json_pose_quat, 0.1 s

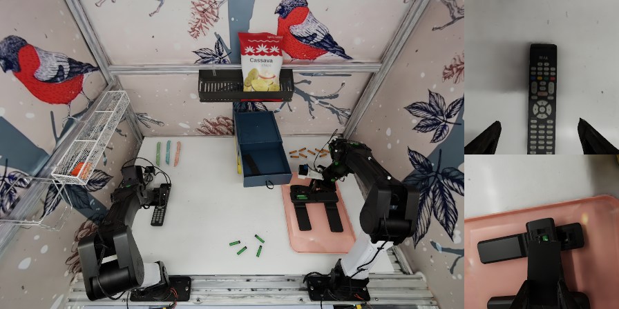R 335 -271 118, 0 36 -93, 98 -18 -6, 30. L 311 375 94, 45 0 -89, 0 -100 0, 80. Camera -116 53 880, 64 1 -77, 0 -100 -1
{"right": {"position": [0.335, -0.271, 0.118], "rotation": [0.140, -0.759, -0.625, -0.119], "gripper": 0.030}, "left": {"position": [0.311, 0.375, 0.094], "rotation": [0.000, 0.973, 0.002, 0.233], "gripper": 0.080}}

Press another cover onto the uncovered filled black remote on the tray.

{"right": {"position": [0.346, -0.270, 0.111], "rotation": [0.130, -0.713, -0.669, -0.164], "gripper": 0.023}, "left": {"position": [0.308, 0.373, 0.101], "rotation": [0.004, 0.973, 0.002, 0.229]}}
